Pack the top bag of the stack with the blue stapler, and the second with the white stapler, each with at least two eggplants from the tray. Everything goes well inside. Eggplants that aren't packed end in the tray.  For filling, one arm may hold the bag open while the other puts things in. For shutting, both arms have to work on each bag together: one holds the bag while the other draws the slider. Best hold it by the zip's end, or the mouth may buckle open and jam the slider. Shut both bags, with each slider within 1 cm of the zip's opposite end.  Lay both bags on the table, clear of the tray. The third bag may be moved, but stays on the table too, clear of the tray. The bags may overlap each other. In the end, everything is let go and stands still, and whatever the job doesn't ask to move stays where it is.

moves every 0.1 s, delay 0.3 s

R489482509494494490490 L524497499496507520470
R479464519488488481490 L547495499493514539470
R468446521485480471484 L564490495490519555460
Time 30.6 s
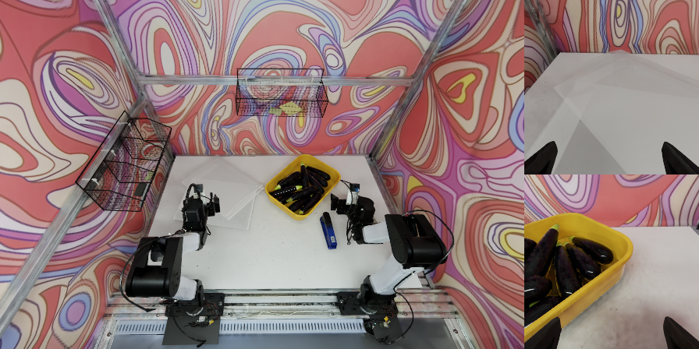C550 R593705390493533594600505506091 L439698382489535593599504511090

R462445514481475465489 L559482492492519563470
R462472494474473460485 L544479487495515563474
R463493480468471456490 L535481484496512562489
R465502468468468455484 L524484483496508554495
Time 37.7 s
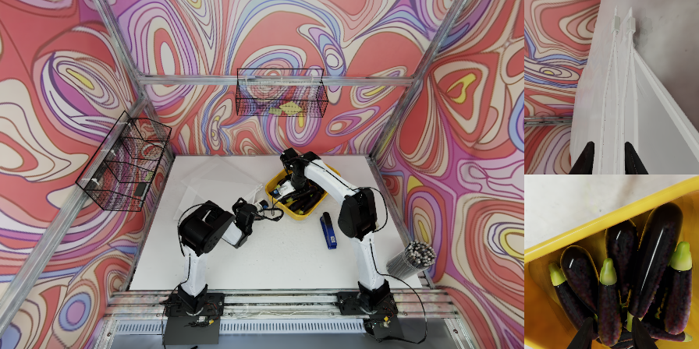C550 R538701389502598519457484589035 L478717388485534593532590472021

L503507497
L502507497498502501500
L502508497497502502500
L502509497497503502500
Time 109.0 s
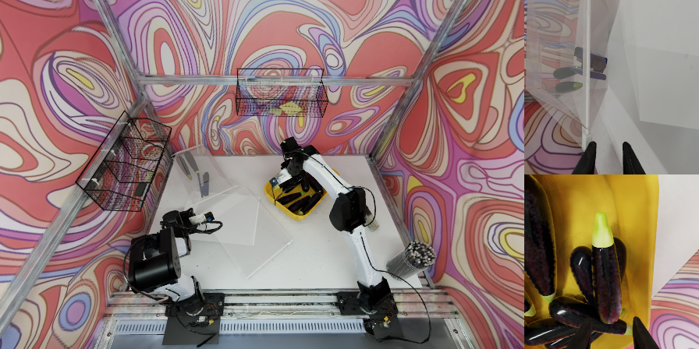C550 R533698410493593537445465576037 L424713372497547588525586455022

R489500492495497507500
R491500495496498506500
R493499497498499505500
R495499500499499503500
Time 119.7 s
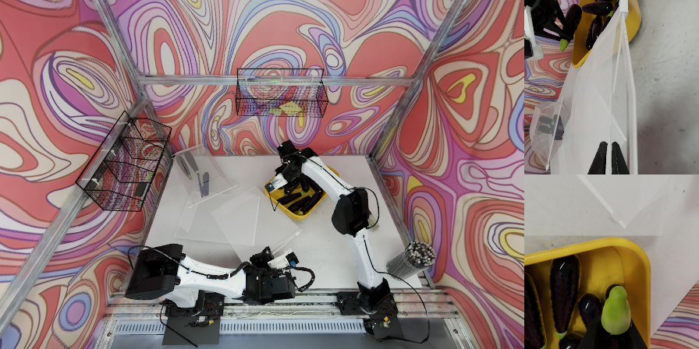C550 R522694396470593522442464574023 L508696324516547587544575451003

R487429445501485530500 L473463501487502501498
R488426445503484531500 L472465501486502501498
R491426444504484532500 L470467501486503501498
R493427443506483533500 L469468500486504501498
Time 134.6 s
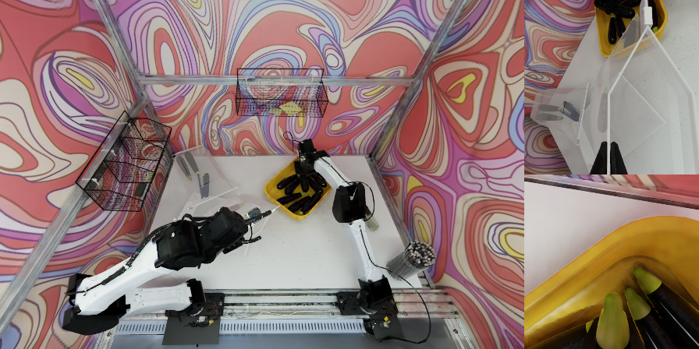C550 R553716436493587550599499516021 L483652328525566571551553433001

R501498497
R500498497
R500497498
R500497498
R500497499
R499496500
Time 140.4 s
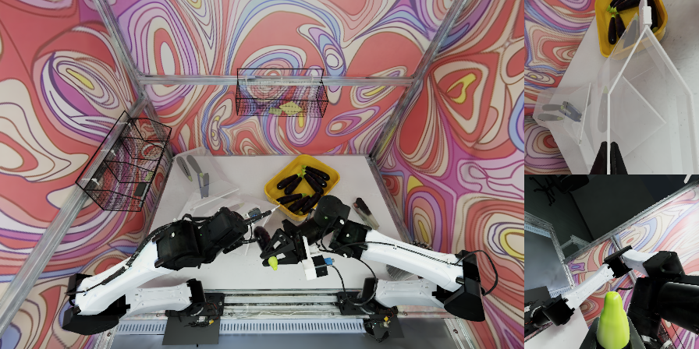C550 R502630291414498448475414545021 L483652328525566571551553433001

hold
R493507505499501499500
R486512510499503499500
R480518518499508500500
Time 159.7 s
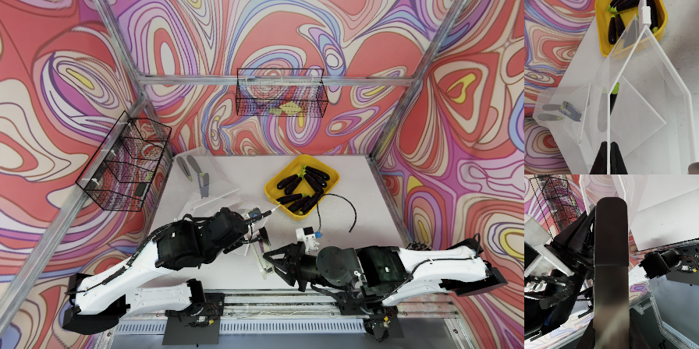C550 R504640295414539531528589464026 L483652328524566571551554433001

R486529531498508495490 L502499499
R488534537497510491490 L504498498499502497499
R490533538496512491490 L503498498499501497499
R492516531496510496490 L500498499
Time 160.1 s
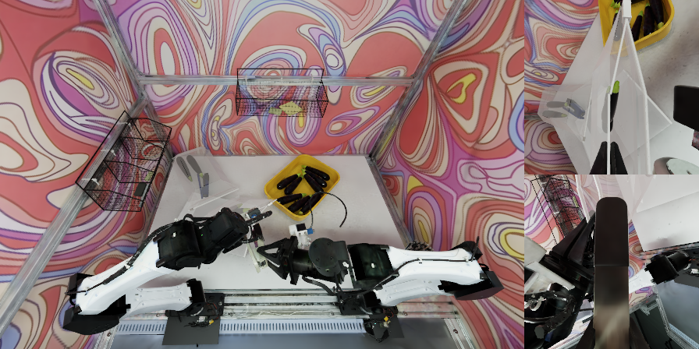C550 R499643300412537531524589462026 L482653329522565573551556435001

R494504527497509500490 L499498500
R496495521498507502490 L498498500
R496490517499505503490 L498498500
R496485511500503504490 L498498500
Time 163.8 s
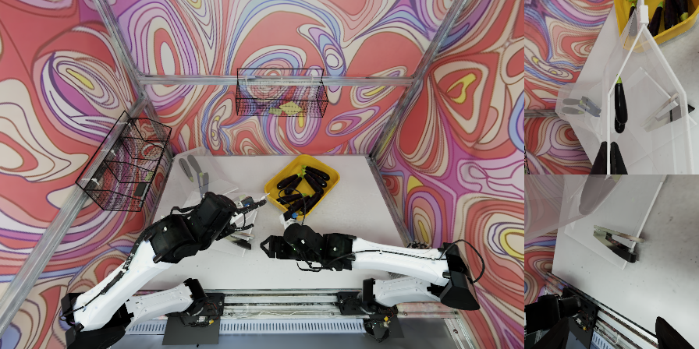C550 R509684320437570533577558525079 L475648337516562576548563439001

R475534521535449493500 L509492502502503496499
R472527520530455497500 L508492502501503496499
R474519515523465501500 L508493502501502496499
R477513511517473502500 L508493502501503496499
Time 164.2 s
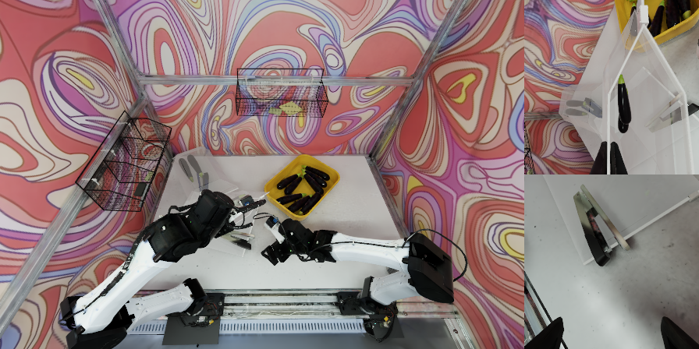C550 R509705329441576526562523575086 L475648338516562577546564439001

R480503506512481504500 L507493502501502496499
R483498503508486505500 L506495502501501497499
R485492501505490506500 L503497501
R487491500503493506500
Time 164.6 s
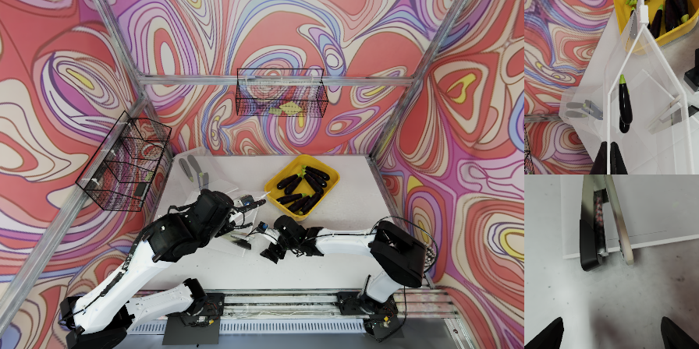C550 R505715334439576522538504592086 L476647339519561577546564438001

R489492499501494505500
R490493498501495504500
R491494498500496504500
R491494498500496504500
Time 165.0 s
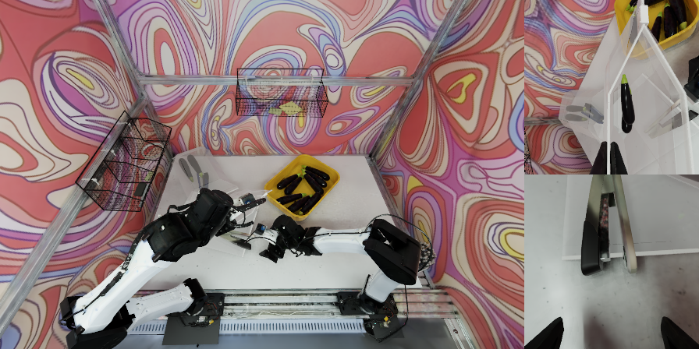C550 R504716335437574521532500595086 L477645339520560577547563438001

R492494499500497503500
R493494500500498503500
R495495500
R497497500
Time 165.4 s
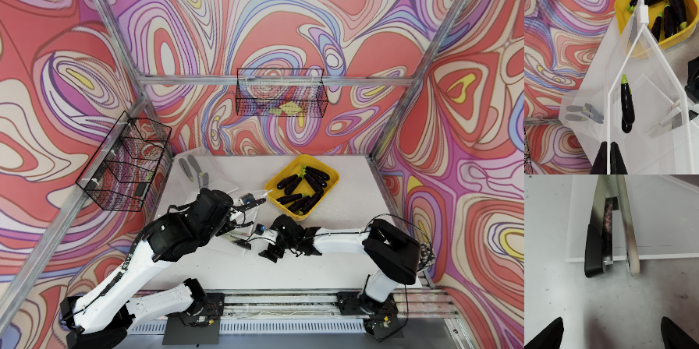C550 R503716335435574520529500596086 L477645339520560577547563438001

hold
hold
hold
R486504505
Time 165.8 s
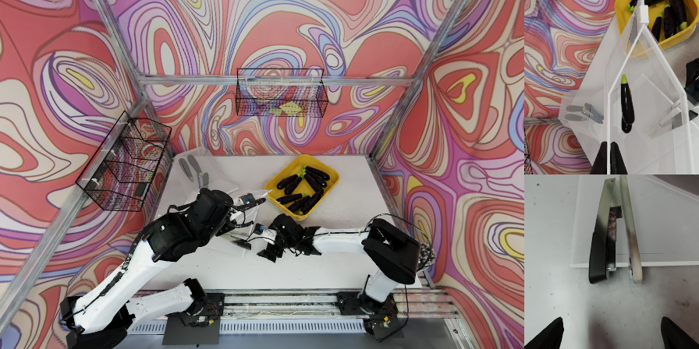C550 R501714335433572519528501596086 L477645339520560577547563438001

R471508509
R462511511
R462512510
R467511506
R471510506
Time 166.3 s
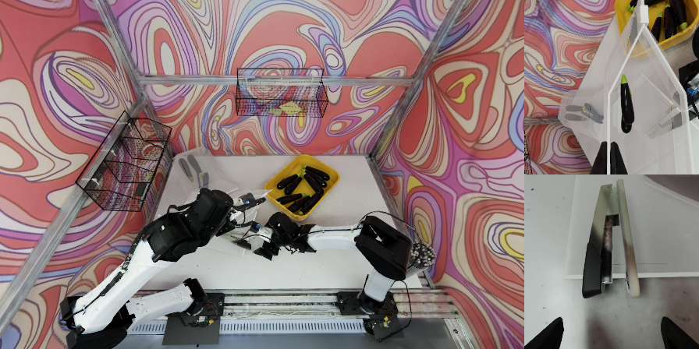C550 R496716338433572519528501596086 L477645339520560577548563438001

R479508505
R484508504
R491506502
R494505500
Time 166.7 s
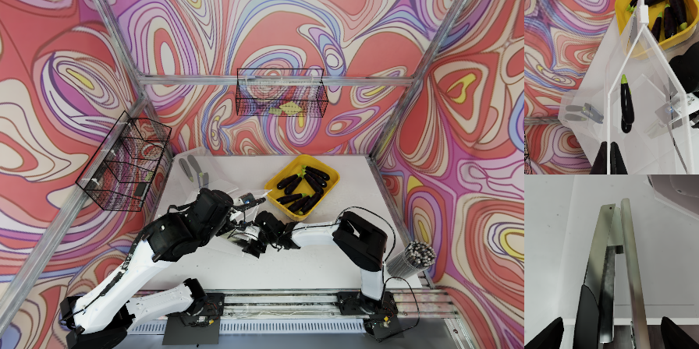C550 R484719341432571517526501597086 L477645339520560577548563438001

R498504499
R498503498
R499503498500502499492
R499503498500502498492
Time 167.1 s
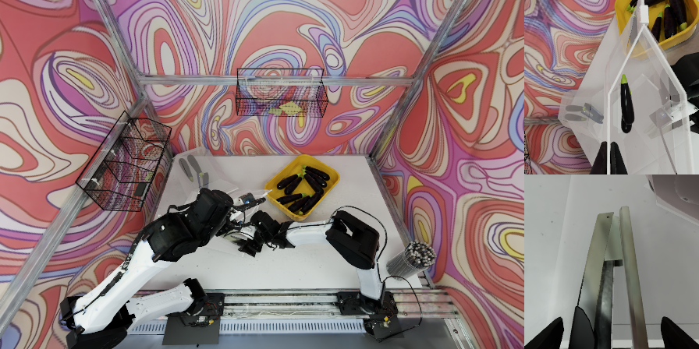C550 R481721342432571518526501596086 L477645339520560577548563438001

R499503499500502498484
R499503498500502498484
R501504498500501498484
R503504498500501498484
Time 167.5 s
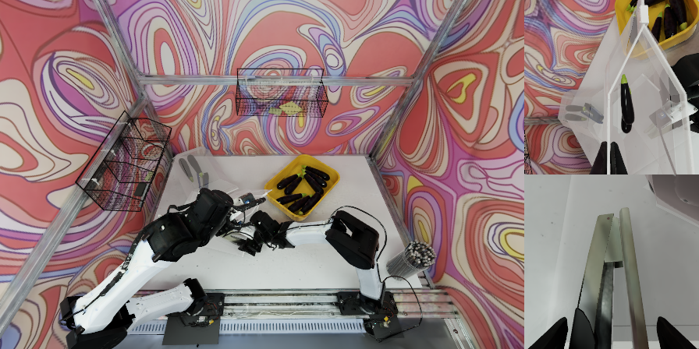C550 R481720342432571518527501596076 L477645339520560577548563439001

R503504499499501498484
R503503499499501499484
R503503499499500499484
R502503498499500499484
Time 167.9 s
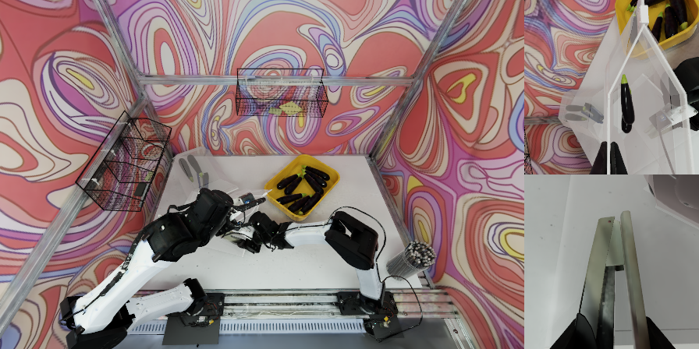C550 R480720342433571519528500596053 L477645339520560577548563439001

R502503498499500499484
R503503498499500499492
R503503498499500499492
R502503498499500499492
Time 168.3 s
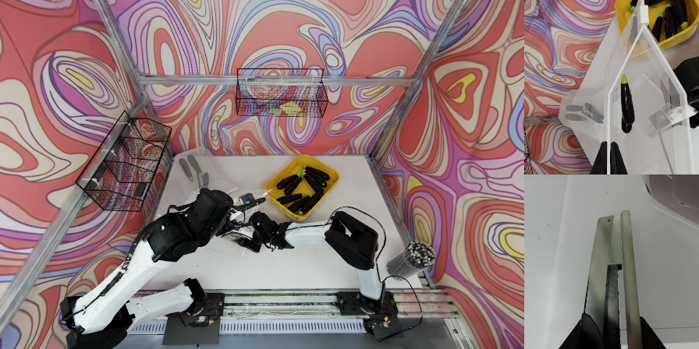C550 R480720342433571520529500596044 L477645339520560577548563439001

R502503498
R511495496
R520487493
R537484489
R548480487
R556479486
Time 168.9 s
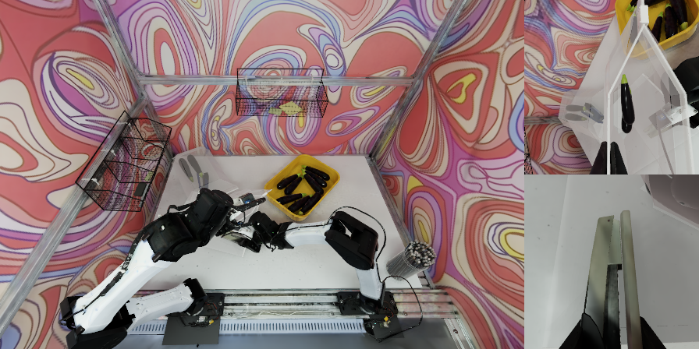C550 R481720342433572520529500596044 L477645339520560577548563439001

R560477489502498504490
R561477492504495505490
R559476493505491507490
R556476495506487508490
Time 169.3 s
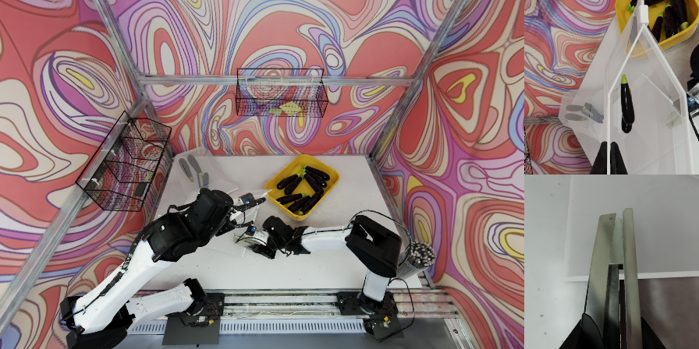C550 R499720334438576517530502595044 L477645339520560577548563439001

R554477495506483510490
R553477495506479510490
R553479492506476510490
R554482488506474510490
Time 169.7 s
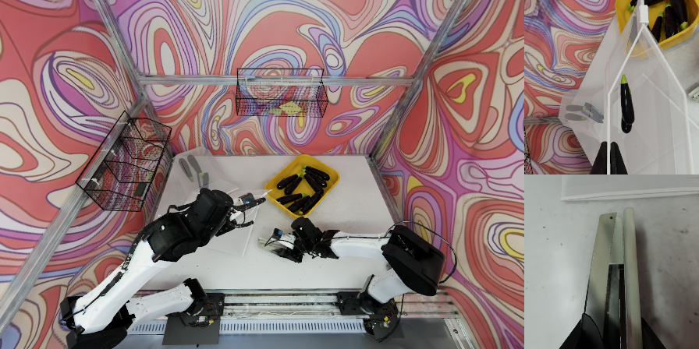C550 R524720331440579514529504596044 L477645339520560577548563439001

R555485483506473510490
R550490480505473509490
R544492479505474510490
R530493483506477510490
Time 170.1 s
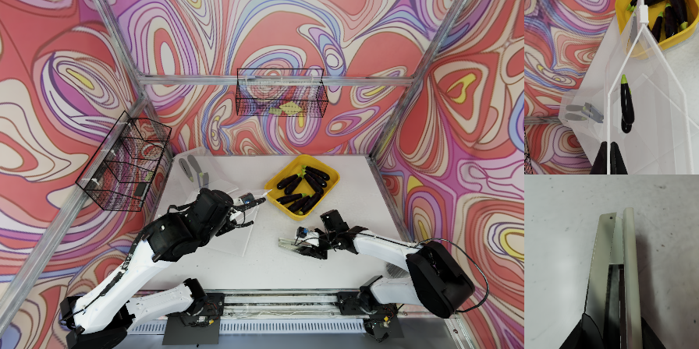C550 R546718332437577508519505598044 L477645339520560577548563439001

R520494490507481511490
R509493496508486511490
R505496499507490509490
R502496500505493507532
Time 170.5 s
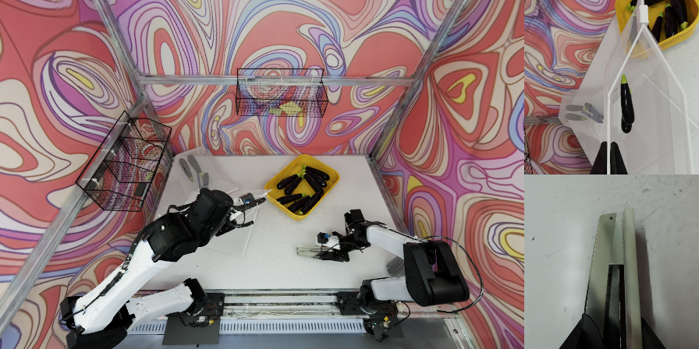C550 R563721327436577497504507600044 L477645339520560577548563439001

R501497500504495504532
R500496501504497503517
R499494502504498503500
R499493502503499503500
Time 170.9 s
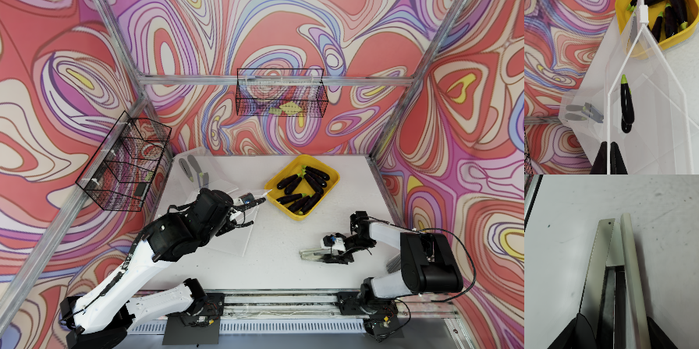C550 R565722326432573494495504600066 L477645339520560577548563439001

R499494502503499503500
R499494502502500503500
R498494502502500503500
R492487501502500491500
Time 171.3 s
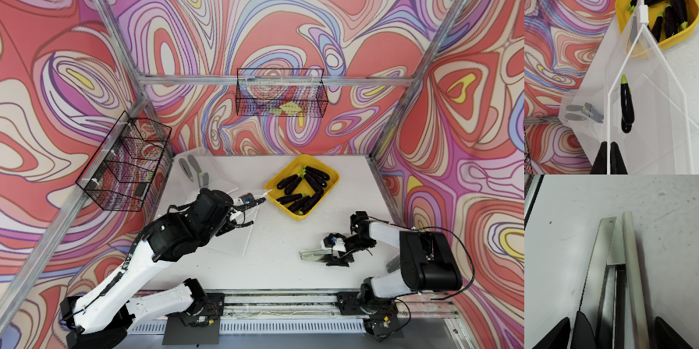C550 R565722326432573493493502600074 L477645339520560577548563439001

R487480500502501479500
R483478500502502469500
R487484500499507462500
R493497501497512458500
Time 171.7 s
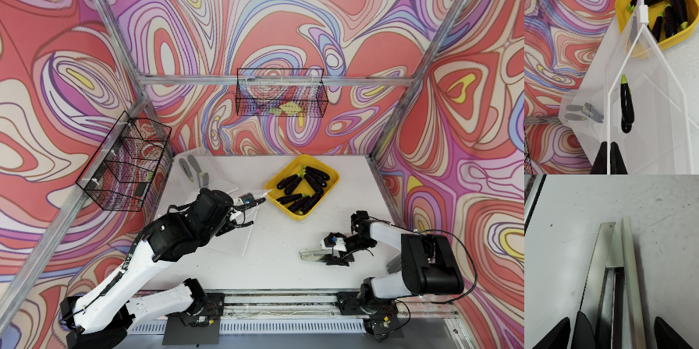C550 R564719326433574495491499600074 L477646339520560577548563439001

R496503503498515456500
R496507505501515455494
R495507507504514455494
R495505508507513456494
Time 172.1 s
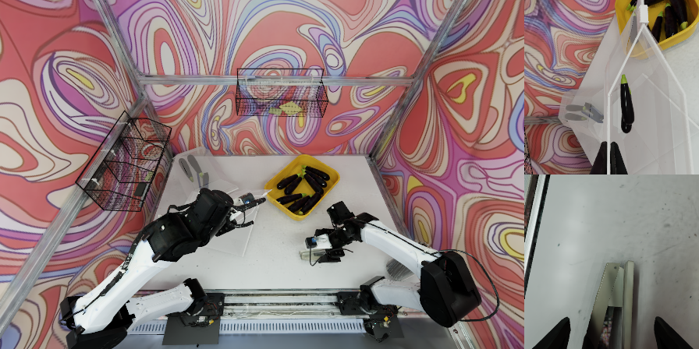C550 R554711325458591494483499599074 L477646339520560577548563439001

R495503509509512457500
R497501508509510460500
R499500507509509462500
R503499505509507468500
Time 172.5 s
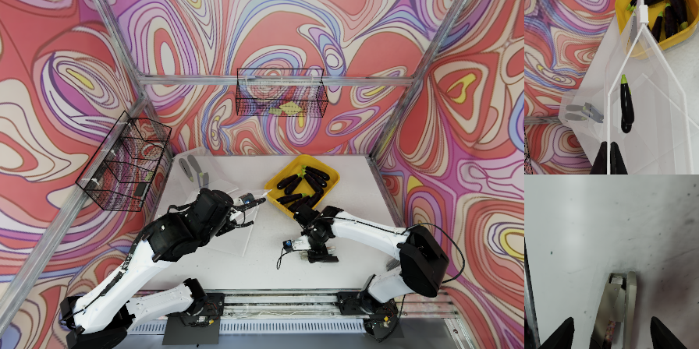C550 R547712325497600494488505599067 L477646339520560577548563439001

R505498504508505472500
R508497503507504478500
R508497504506503483500
R509498504506501487500
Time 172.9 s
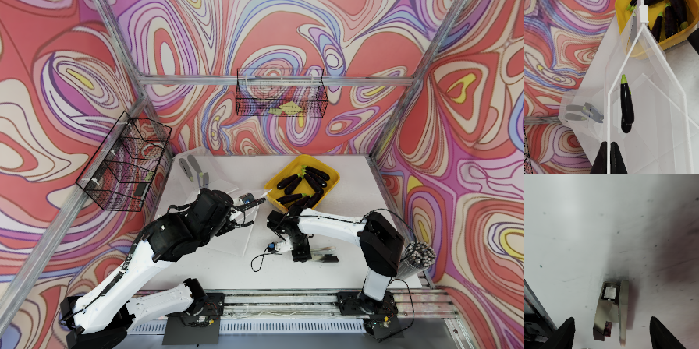C550 R541712325528596497495505600066 L477646339520560577548563439001

R508499504505500490500
R506501504505499492500
R505502504505499494500
R504503504505499494500
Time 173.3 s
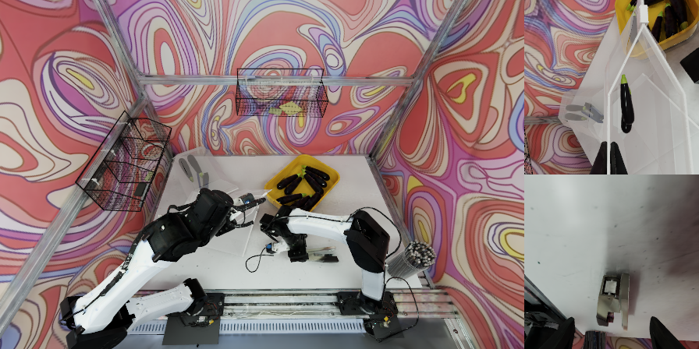C550 R542711325539592497498504600066 L477646339520560577548563439001

R503502504504499496500
R502502503503500497500
R501500503
hold
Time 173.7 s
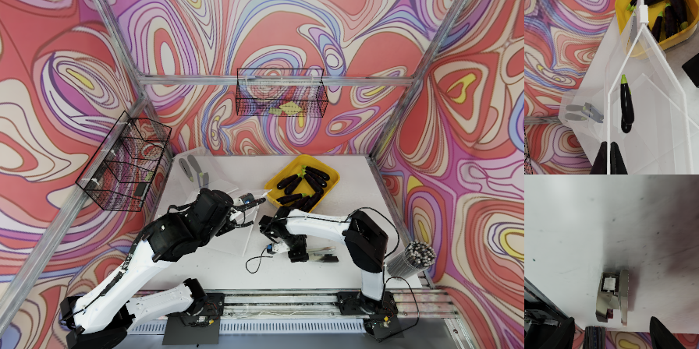C550 R543711326542591499498502600066 L477646339520560577547563439001

hold
hold
hold
R506509498499502500494
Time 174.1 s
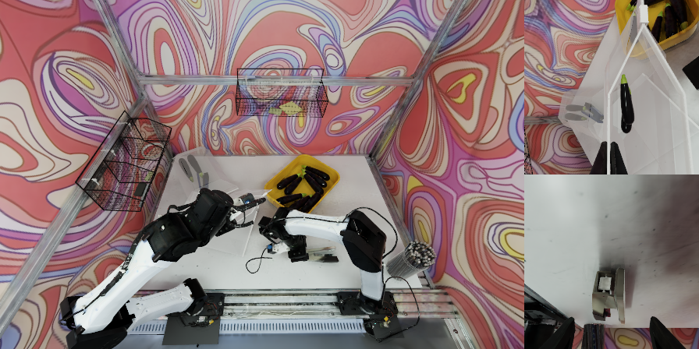C550 R543711327545590501498499600066 L477646339520560577547563439001

R513517497499504500494
R517524497499504500500
R516526498500504502500
R510522502501504504500
R505519504502503505500
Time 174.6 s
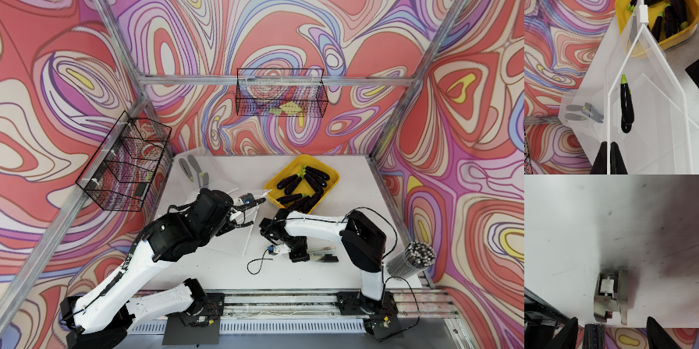C550 R546714325547588500499500600061 L477646339520560577547563439001

R501512504502502505500
R499507504501501505500
R499503503501501504460
R501502502501501503460
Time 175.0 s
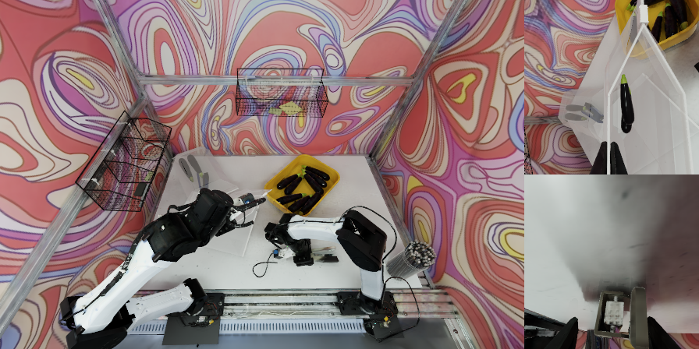C550 R550720324548588499501501600061 L477646339520560577547563439001

R501502501500501503460
R501502501500501503463
R501502500500501503463
R500502501500501503463
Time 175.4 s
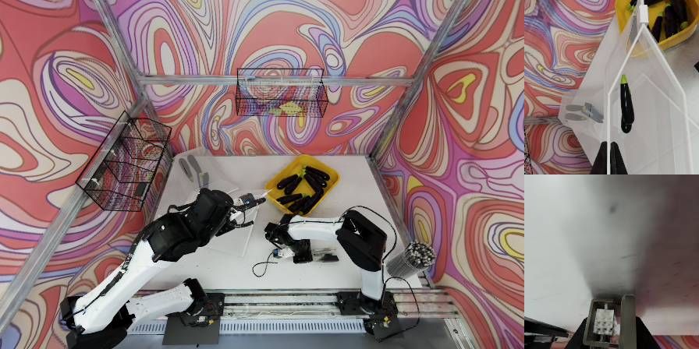C550 R549721325547588500501499600038 L477646339520560577547563439001

R499502501
R498502500
R497502500
R497502500
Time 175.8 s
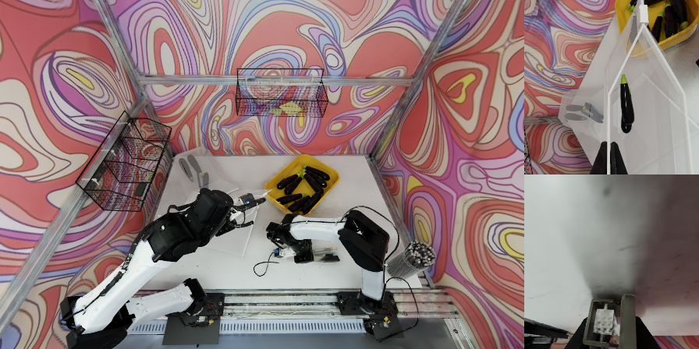C550 R550721325546589500502499600038 L477646339520560577547563439001

R497501500
R497501500
R497501500
R497501500
R497501500
R499484500
R502466500
R508448498502499503490
R515433495504498504490
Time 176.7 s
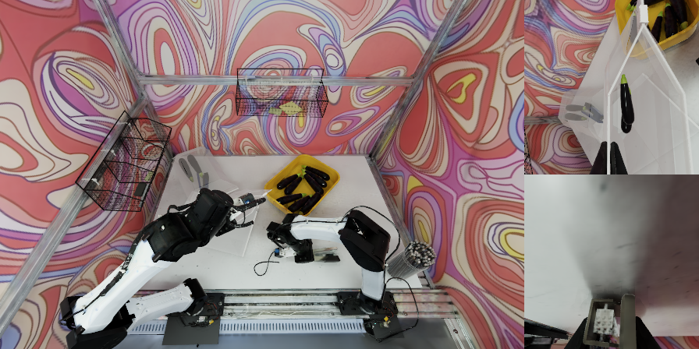C550 R551721325545589500502499600038 L477646339520560577547563439001

R528428488508497506490
R537430483511496507490
R538443480514495511490
R535455480517494513490
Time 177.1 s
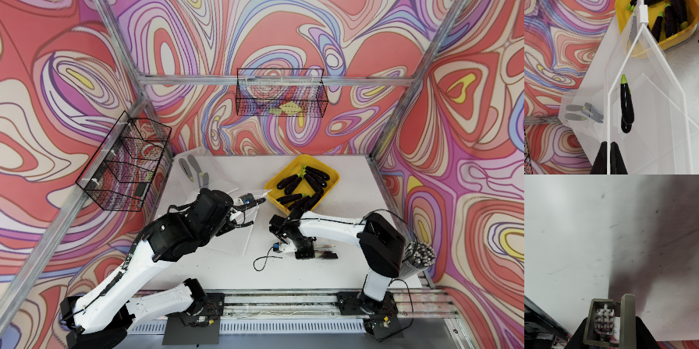C550 R548710326532595503502496600038 L477646339520560577547563439001

R525467485519493515490
R513474492521493518490
R500477502523495521490
R491478508524496523490
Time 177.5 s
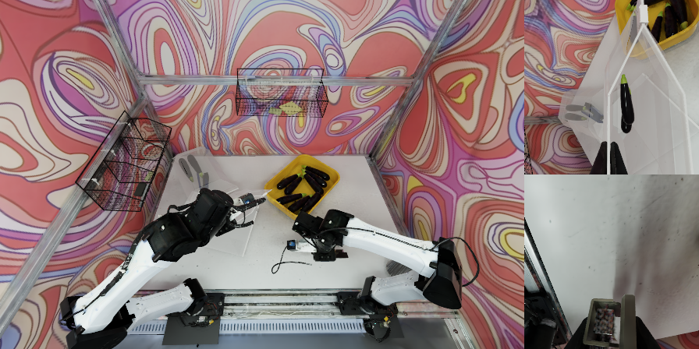C550 R555693320509598518501482598038 L477646339520560577547563439001

R480474513524497526490
R473470515525498528490
R466463517524499531490
R461457517524500533490
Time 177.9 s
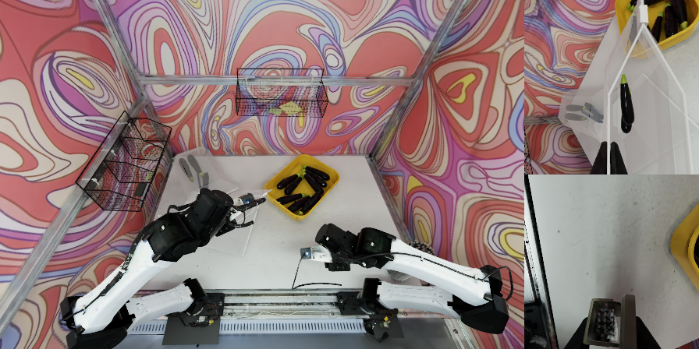C550 R556688316482592534499465594038 L477646339520560577547563439001

R458447517523501536490
R456439515522502539490
R456429513521503542490
R457420511520503544490
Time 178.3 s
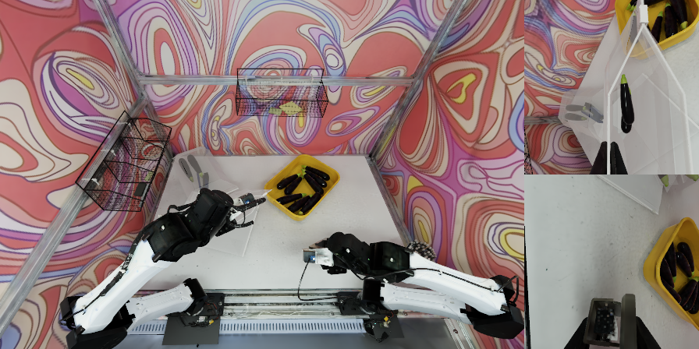C550 R547683317456576547505450586038 L477646339520560577547563439001

R458412508517504546490
R460405506515504549490
R460401503513504551490
R461399501511504553490
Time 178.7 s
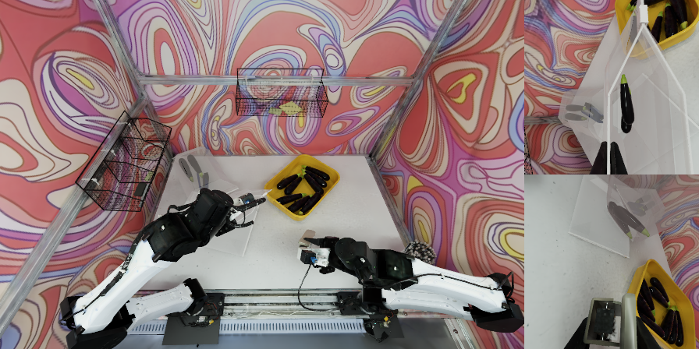C550 R535671318432550554518441579038 L477646339520560577547563439001

R463402497508504554490
R467403494506504557490
R475408491503504558490
R484411489501503559490
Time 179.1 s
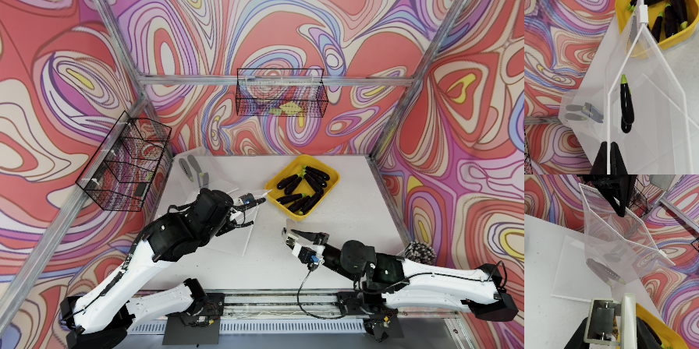C550 R520653316418516555537443573038 L477646339520560577547563439001

R496419489498503557490
R505427490497502554490
R514440492495502546490
R518449494495501540490
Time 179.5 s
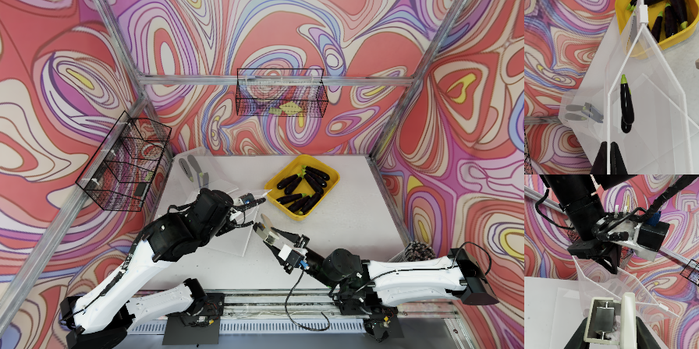C550 R505641312416483552554455572038 L477646339520560577547563439001

R521457497495501532490
R519464499495501525490
R517472500495501519490
R513477499495501514490
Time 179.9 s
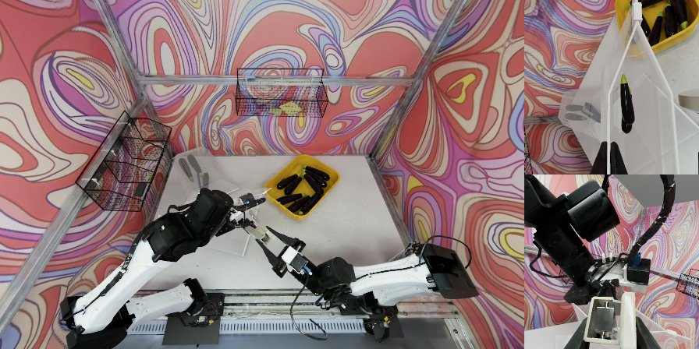C550 R502632309425459552565474572038 L477646339520560577547563439001

R510482499495500511490
R507485499496500509490
R506486500497500508490
R504488500497500506490
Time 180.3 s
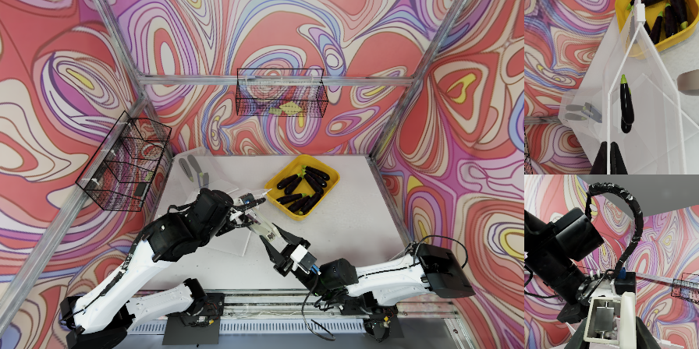C550 R504628309431451553568482571038 L477646339520560577547563439001

R502491500498499504490
R500495500
hold
hold
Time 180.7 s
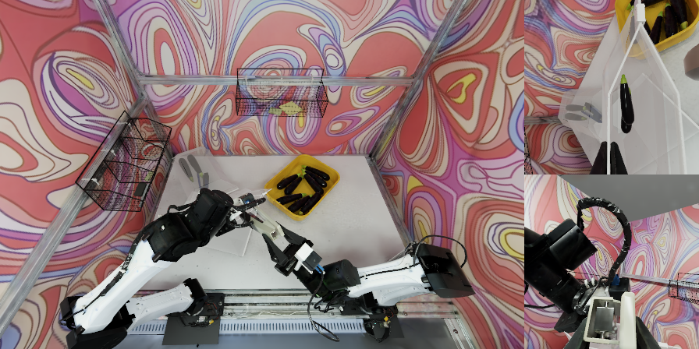C550 R506625309435448555569488571038 L477646339520560577547563439001

hold
R503502495498499498490 L505505493498501499499
R506504491497498496490 L509509486496501497499
R510506487495497494490 L512513481495500496499
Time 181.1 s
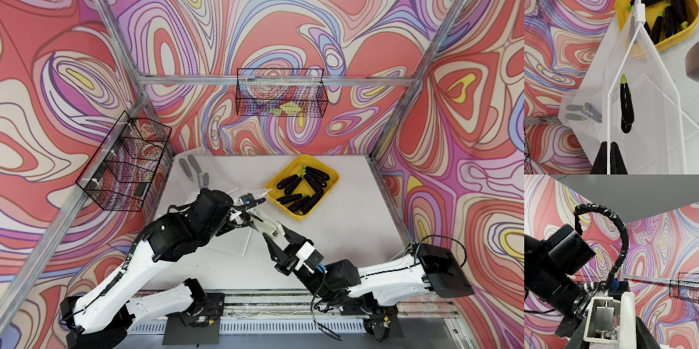C550 R506624309435447555569490572038 L477646339520560577547563439001

R513508487494496493490 L510514480494497495499
R511514490494497492490 L506513482495495495499
R508517491495498491490 L504514483494494496499
R504519494496499491490 L500513488495494498499
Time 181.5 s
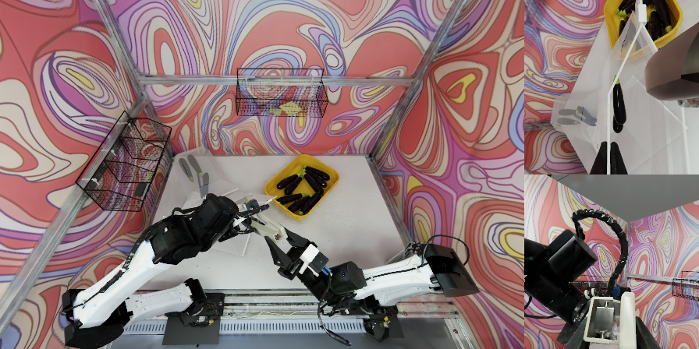C550 R508622306433449554566492574038 L481648334525562574546560434001

R503518496497500492490 L498511492496495499499
R501517499499500493490 L496508497497495500499
R499516499500500494490 L496505499499496501499
R499515500500500494490 L496503500499496501499
